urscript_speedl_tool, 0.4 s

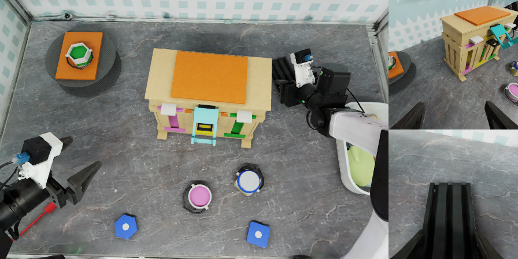R 269 711 403, -26 60 76, 95 2 31, 60. L -228 522 130, 57 41 71, 78 1 -63, 73. Camera 729, -1 94 33, 100 1 0

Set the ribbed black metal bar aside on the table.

speedl(in_tool([-0.018, 0.000, 0.009, 0.00, -0.02, 0.01]), a=5) # right
rq_move(199) # right
speedl(in_tool([0.000, 0.000, 0.000, 0.00, 0.00, 0.00]), a=5) # left
rq_move(42) # left
